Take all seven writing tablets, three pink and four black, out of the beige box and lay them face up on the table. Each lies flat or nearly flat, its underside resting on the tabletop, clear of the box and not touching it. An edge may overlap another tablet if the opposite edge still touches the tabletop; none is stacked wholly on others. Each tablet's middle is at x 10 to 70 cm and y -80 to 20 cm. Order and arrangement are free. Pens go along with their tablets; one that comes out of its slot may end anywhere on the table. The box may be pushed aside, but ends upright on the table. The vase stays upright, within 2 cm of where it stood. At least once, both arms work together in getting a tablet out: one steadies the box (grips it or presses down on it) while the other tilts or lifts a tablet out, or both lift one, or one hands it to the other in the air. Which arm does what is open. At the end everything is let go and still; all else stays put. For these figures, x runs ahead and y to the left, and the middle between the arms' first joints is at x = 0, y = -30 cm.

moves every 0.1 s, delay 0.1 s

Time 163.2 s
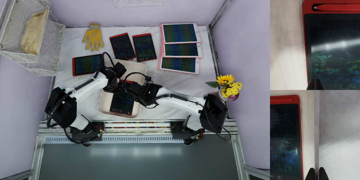C572 R506709308489597522597515482005 L463714319494600501598506481001

R506515506499507497496 L471524504503498518500
R506515505499506497496 L477526502502499514500
R506515506499506497496 L484523502501499510500
R506515506499506497496 L488520503502499508500
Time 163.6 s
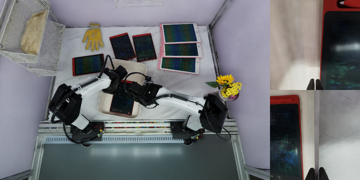C572 R506709308489597522597515482005 L459720319485599502597515482001

R506515506499506497496 L489515503502499508500
R506515506499506497496 L488512501501499508500
R506515505499507497496 L488508501501499508500
R506515505499506497496 L487507500500499508500
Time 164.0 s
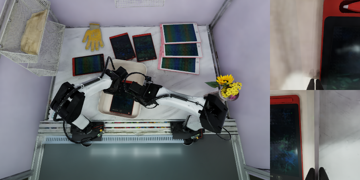C572 R506709308489597522597515482005 L459723320485599503597516483001

R506515506499507497496 L493506497499500505500
R506515506499506497496 L499506496498500503500
R506515506499506497496 L504506494498500500500
R506515506499507497496 L508505493497499498500
